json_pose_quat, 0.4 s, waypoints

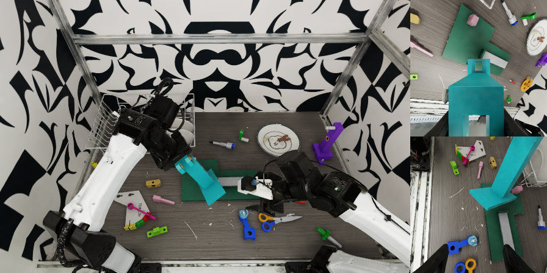R 167 -70 244, 22 65 -73, 97 -11 20, 64. L 270 132 287, 23 -36 -91, 45 -78 42, 46. Camera -125 73 887, 63 -2 -78, -1 -100 1
{"right": {"position": [0.167, -0.070, 0.244], "rotation": [0.166, -0.667, -0.648, -0.328], "gripper": 0.064}, "left": {"position": [0.270, 0.132, 0.287], "rotation": [0.207, 0.942, 0.255, 0.063], "gripper": 0.046}}

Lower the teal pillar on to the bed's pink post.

{"right": {"position": [0.164, -0.067, 0.264], "rotation": [0.177, -0.647, -0.650, -0.356]}, "left": {"position": [0.318, 0.136, 0.282], "rotation": [0.078, 0.971, 0.128, 0.187], "gripper": 0.032}}
